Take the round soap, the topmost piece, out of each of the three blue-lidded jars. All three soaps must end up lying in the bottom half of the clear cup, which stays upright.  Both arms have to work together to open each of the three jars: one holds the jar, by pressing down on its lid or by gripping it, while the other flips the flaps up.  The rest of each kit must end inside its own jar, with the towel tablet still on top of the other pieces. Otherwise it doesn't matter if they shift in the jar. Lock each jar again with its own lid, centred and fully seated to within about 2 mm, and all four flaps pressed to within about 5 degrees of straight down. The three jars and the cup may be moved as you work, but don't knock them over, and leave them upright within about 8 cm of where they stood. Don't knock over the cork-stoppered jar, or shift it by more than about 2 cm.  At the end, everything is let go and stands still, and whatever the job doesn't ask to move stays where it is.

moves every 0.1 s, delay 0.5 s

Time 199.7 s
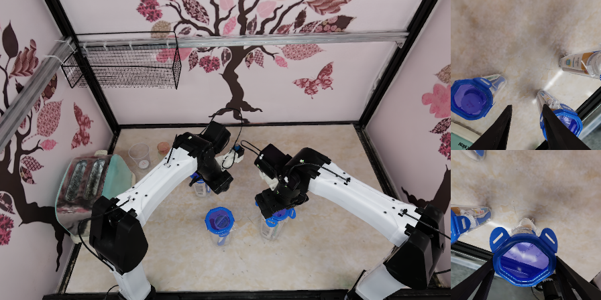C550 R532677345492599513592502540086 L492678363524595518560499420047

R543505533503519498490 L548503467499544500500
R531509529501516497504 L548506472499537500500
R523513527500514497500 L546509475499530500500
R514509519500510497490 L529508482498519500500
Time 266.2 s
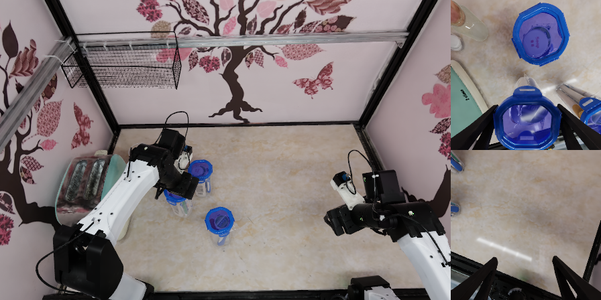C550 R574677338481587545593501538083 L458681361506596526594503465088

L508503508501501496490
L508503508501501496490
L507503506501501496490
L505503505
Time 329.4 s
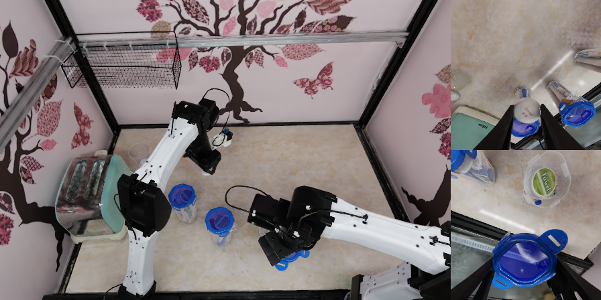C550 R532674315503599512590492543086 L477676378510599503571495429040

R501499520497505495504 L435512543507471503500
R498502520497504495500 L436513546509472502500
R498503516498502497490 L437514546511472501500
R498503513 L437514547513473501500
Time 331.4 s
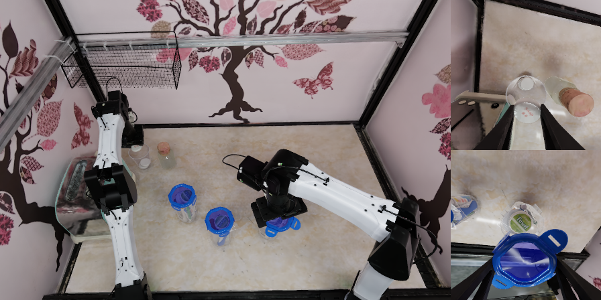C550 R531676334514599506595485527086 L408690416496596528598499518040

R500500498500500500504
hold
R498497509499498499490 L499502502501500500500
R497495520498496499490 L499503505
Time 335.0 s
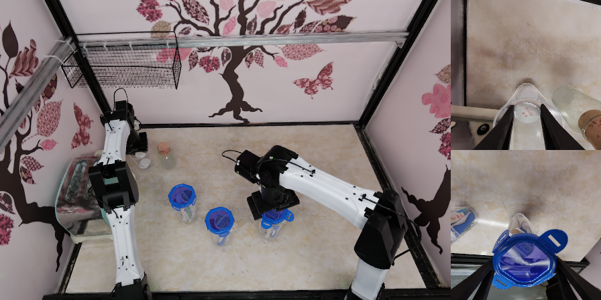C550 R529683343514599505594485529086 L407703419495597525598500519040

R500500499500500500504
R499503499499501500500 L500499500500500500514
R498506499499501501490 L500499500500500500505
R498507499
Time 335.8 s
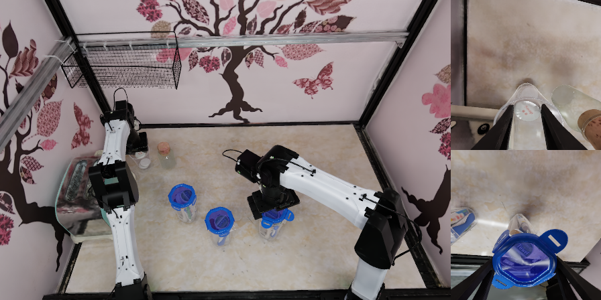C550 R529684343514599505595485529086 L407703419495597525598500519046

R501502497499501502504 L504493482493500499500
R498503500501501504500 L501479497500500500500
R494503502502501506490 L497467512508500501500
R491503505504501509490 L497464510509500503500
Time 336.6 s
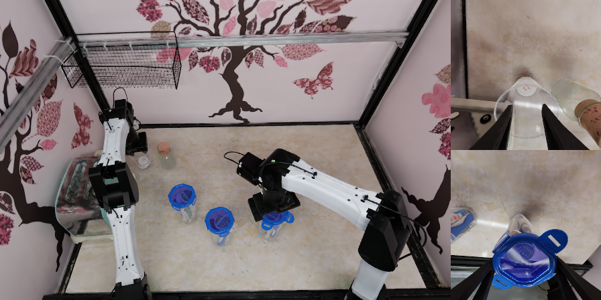C550 R530686343512599506595487529086 L407699417495597523598500519045

R506507495502500507504 L553454475505519503507
R501506498500500503500 L553462463502519502513
R498503501499500502490 L549467460502519500509
R498503501498500500514 L549472455501519499514
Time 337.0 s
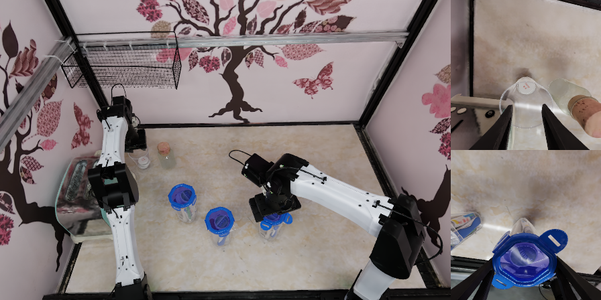C550 R529686343502599512596495528086 L409696415495597523598501517045

R498503500498500500507 L549473453501520498509
R499503500498500500506 L552474451503520497514
R499503500 L553476450503520497509
R499503500 L552479448504520497514
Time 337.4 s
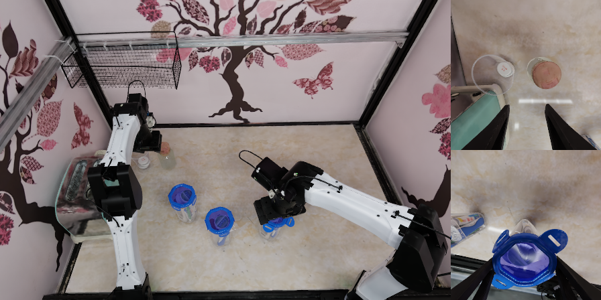C550 R530687342494599516596501527086 L426687405498598522600503499057

R498503500 L551480450504520496509
R498503500 L549485449504520496511
R499503500 L548486450505519496507
R498502500 L546490451505519497500
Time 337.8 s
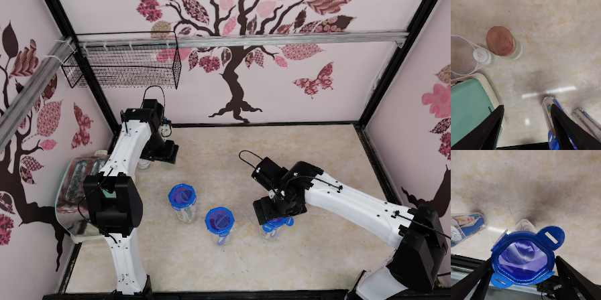C550 R530687342495599516596501527091 L442682389502598519598502479074

L545491453506518496500
L538496457504517497500
L532501459503515497500
L519500474502509497500
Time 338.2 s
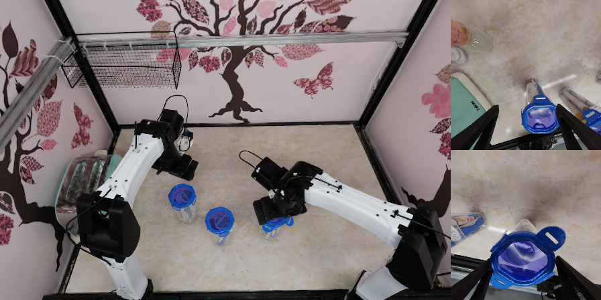C550 R531688342495599515596501527092 L458678373508598518591500459089

R499498501 L508499487502504497500
L502495497503500497500
L500495498503499497500
L499495497502499497500
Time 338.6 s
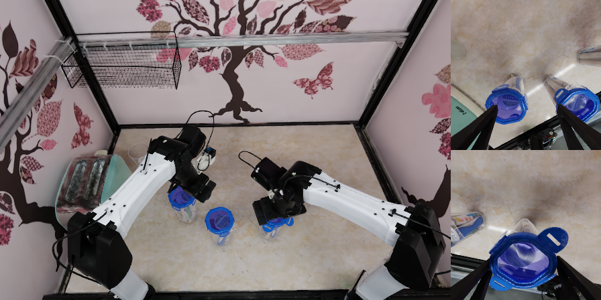C550 R530688342495599514596501527092 L472678357512598518580501440091

L499495497502499497500
L500495497
L500497499
hold
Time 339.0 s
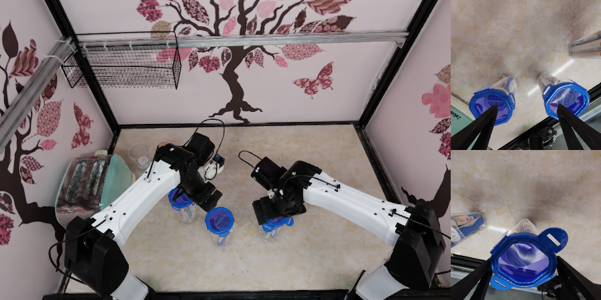C550 R530688342495599514596501527092 L476679353514598517576501435091

hold
hold
hold
hold
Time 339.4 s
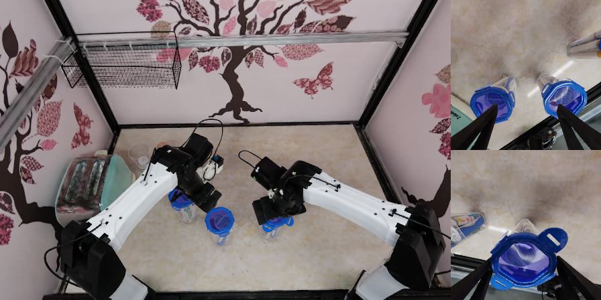C550 R530688342495599514596501527092 L476678352515597519576500436091

R502500498499500499500
R503499496498500498500
R505495494497500497500
R506491493497500496500
R503483494498494497500
R501477495498487498500
R499476497499476499500
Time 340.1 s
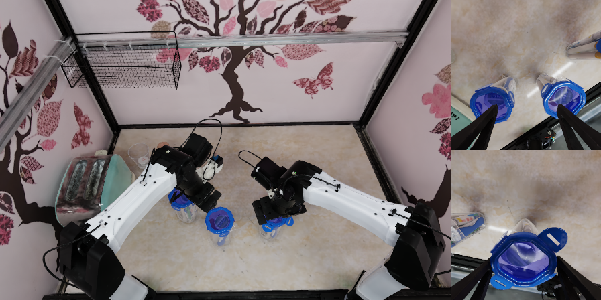C550 R530688342495599514596501527092 L476677352516597519577500436091

R498478498498468499500
R497485499498461498500
R496488503499457498500
R495497504499457498500
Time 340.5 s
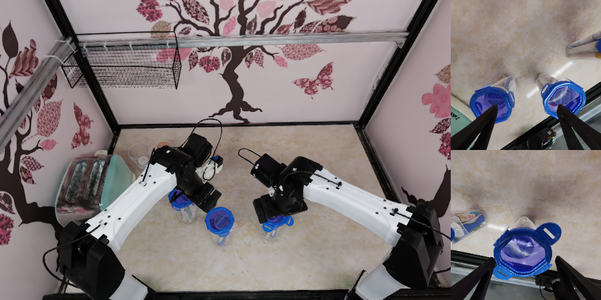C550 R531684342496599513596500529092 L476677352516597519577500436091

R494503505499457498500
R496512503497466497500
R498518501496474497500
R500514499497484498500
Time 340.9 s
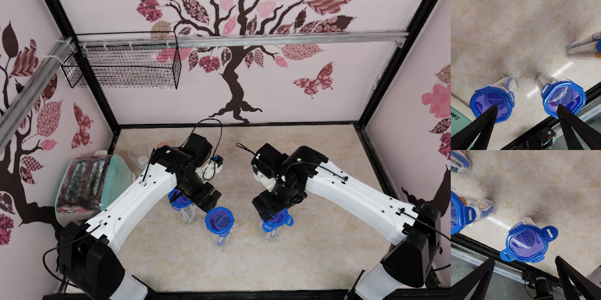C550 R529676343492599512583500556092 L476677352516597519577500436091

R500508498498490499500
R500505498498495500500
R501505498498498500500
R501505498
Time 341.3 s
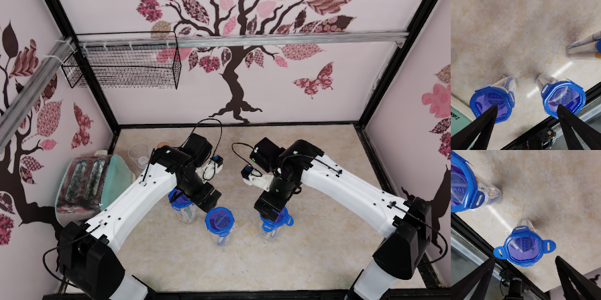C550 R527677345492599507557499582092 L476677352516597519577500436091

R501505498
R501505498
R500504498
R500502499
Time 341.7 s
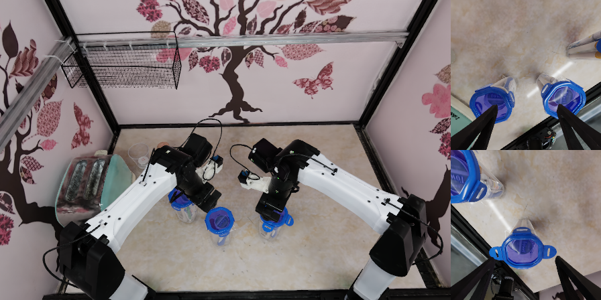C550 R527679345493600506548499588092 L476677352516597519577500436091

hold
hold
hold
hold
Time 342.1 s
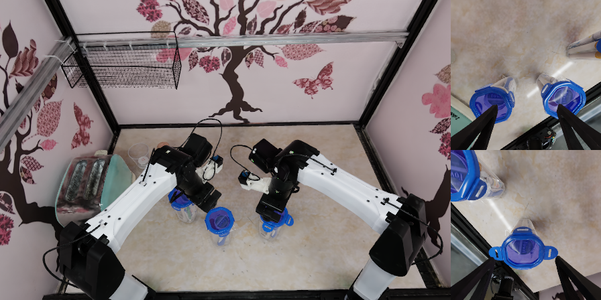C550 R527679345493600504547500588092 L476677352516597519577500436091

R500501502500499500500
R501502504500498501500
R502503505500498500494
R503504504500498500494
R502503502
R501502501
hold
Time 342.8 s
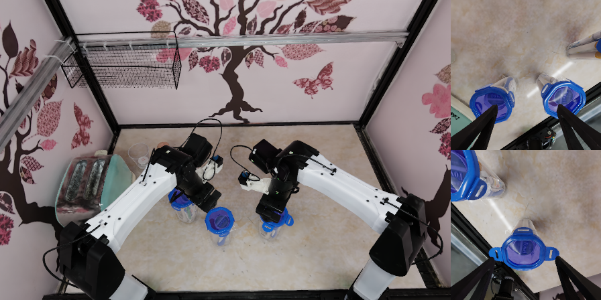C550 R527680345492600504547500588092 L476677352516597519577500436091

hold
hold
R499503501
R498507503501500501500
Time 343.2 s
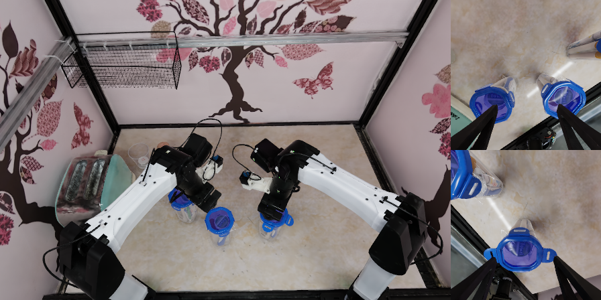C550 R528681346492600503546501589087 L476677352516597519577500436091

R498510502
R499510501
R499507500
R498504499500499501500
R498504498498499502500
R498505496497498502500
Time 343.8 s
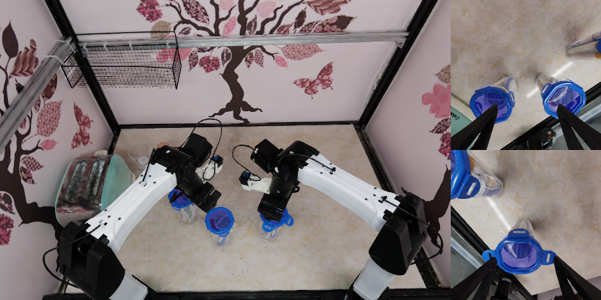C550 R528682346492600503546501589087 L476677352516597519577500436091

R498506494494498503500
R497507492491498504500
R497507491488498506500
R497508490485498506500
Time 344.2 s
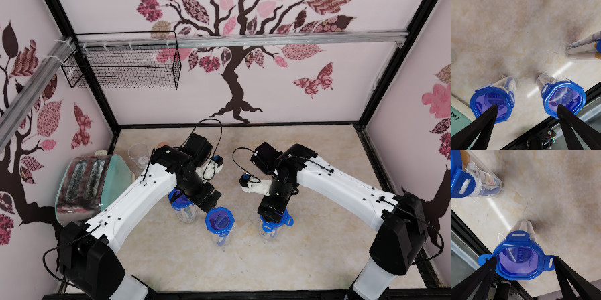C550 R528685346492600503545501589087 L476677352516597519577500436091

R499509495485499506500
R500509501486501504500
R501507501490500502500
R501505500495499500500
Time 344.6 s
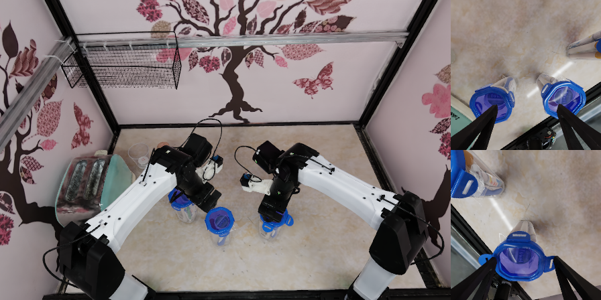C550 R528685346488599500545506589087 L476677352516597519577500436091

R500503499
R501503501
R501503501
R501503501
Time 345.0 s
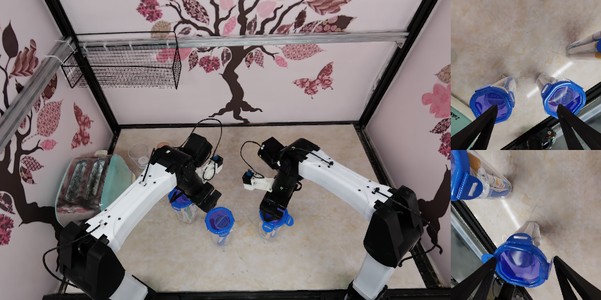C550 R528687346481597487545521587086 L476677352516597519577500436091

R501503501
R501503501
R501503501
R501503501
R501502501
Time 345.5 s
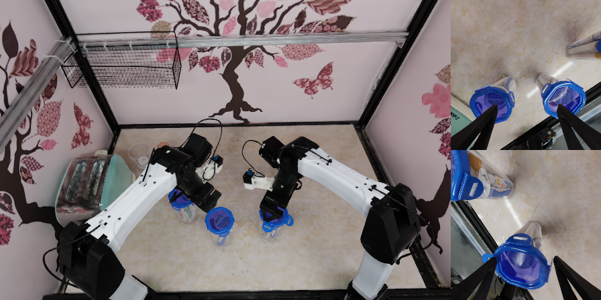C550 R528687346480597484545524586086 L476677352516597519577500436091

R501502501
R501502501
R505496503504502495500
R509490505509503491500
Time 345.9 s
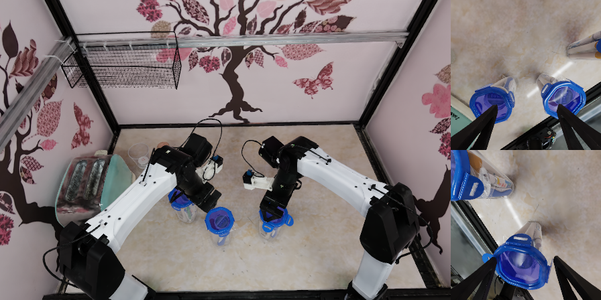C550 R528687346480597483544524586086 L476678352516597519577500436091

R509485506513504489500
R508480508517504489500
R505477505517502492500
R501474501516501495500
R500476501513503499500
R499478502510505502500
R497481497507505504500
R494483491505504505500
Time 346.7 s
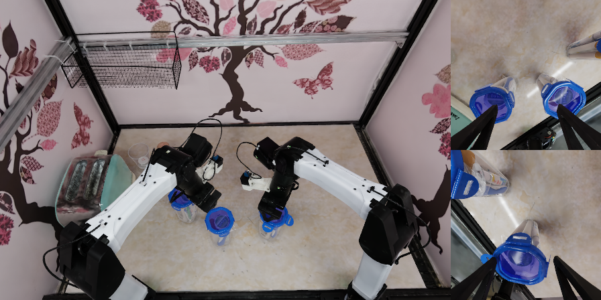C550 R528686346488599491545514588086 L476678352516597519577500436091

R492484485504502505500
R492486480503501505500
R495486484502502505500
R497486489502502505500
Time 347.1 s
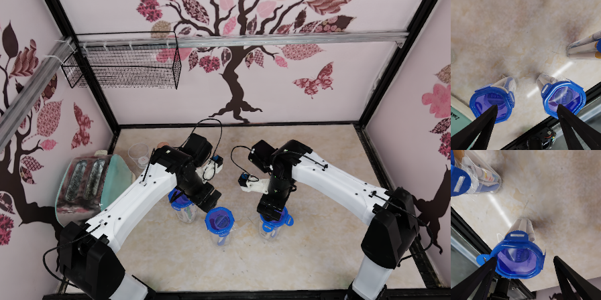C550 R529685347496600499545502589086 L476678352516597519577500436091

R498485494502503505500
R499485495502503506500
R499485495502503506500
R499485495502503506500
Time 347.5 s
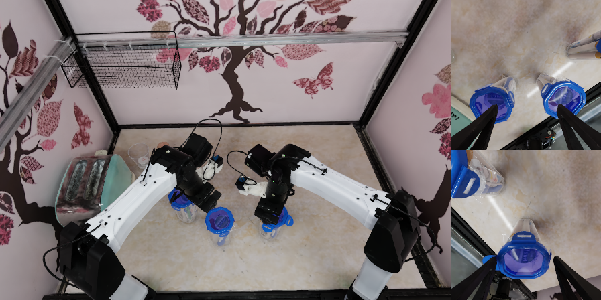C550 R527685344496600501544501590086 L476678352516597519577500436091

R499486495502502505500
R499491496501501503500
R498497497
R498501498
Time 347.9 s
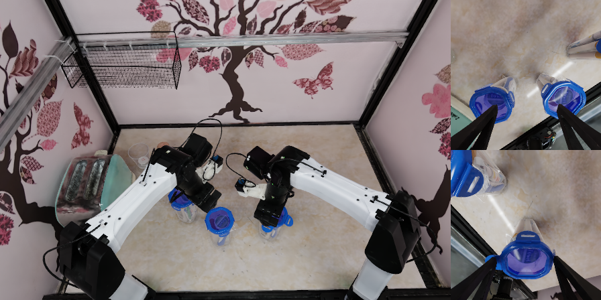C550 R527685343496600501544500590086 L476678352516597519577500436091

R499502498
R499502499
R499502499
hold
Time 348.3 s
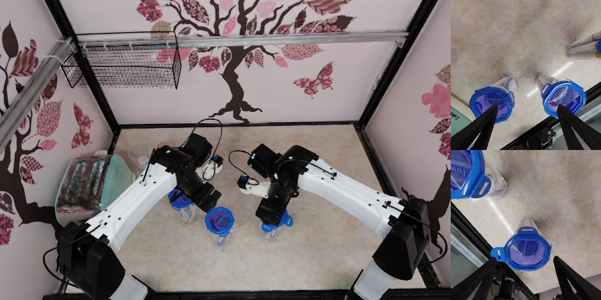C550 R527681343492600505546499589086 L476678352516597519577500436091

hold
hold
R499505502
R498509503500500501500
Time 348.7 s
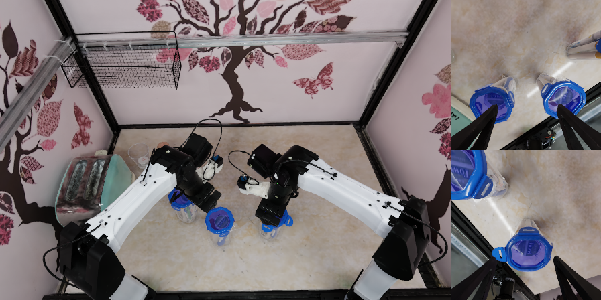C550 R526681342492600505546500589086 L476678352516597519577500436091

R498512502
R499513501
R499509503501500500500
R499507505502501500500
R499505507504501499500
R501506508506502498500
R501507509509502497500
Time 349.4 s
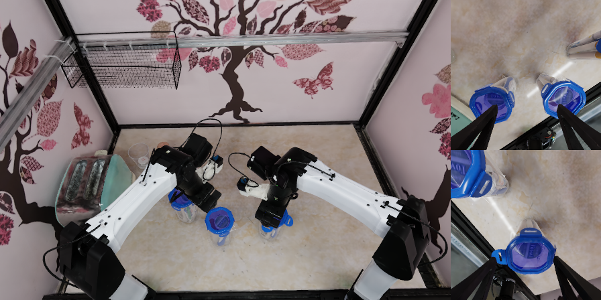C550 R526683342492600503546501589086 L476678352516597519577500436091

R502507509511502496500
R502507510513503494500
R503507512515503493500
R502508506514501493500
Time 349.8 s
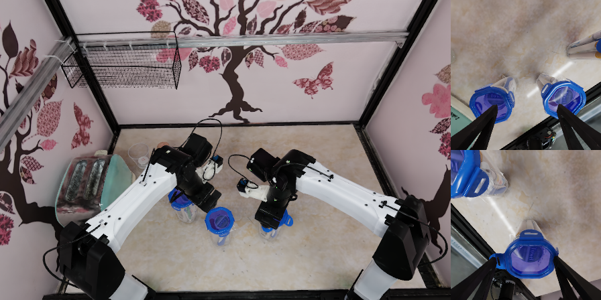C550 R526684342492600504546500589086 L476678352516597519577500436091

R500509500512499494500
R501508500508500495500
R501506501504501497500
R502504501
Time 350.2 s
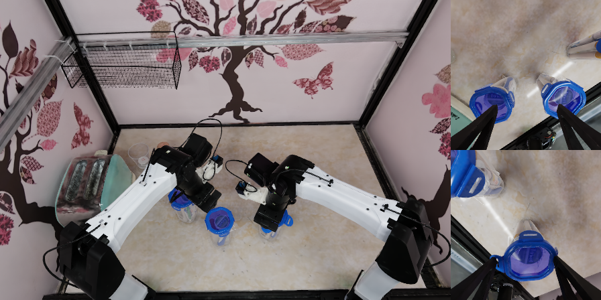C550 R526685342496599512546492588086 L476678352516597519577500436091

R502504501
R502504501
R502504501
R502504501
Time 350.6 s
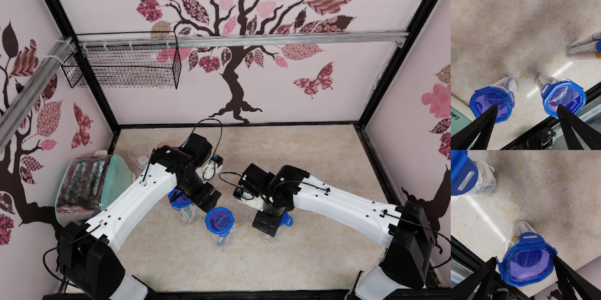C550 R526687342502597523544479587086 L476678352516597519577500436091

R501504500
R501503499
R501503499
R501503498
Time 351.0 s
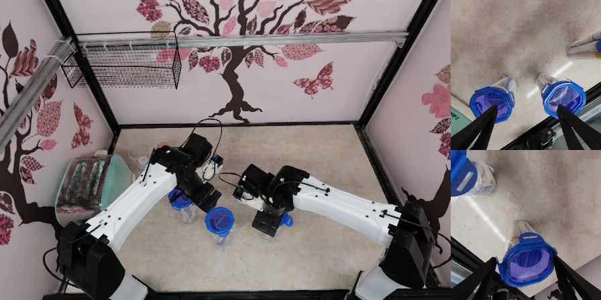C550 R526687342502597523544478587086 L476678352516597519577500436091

R501503498
R501503498
R501502497
R502497491492498501500
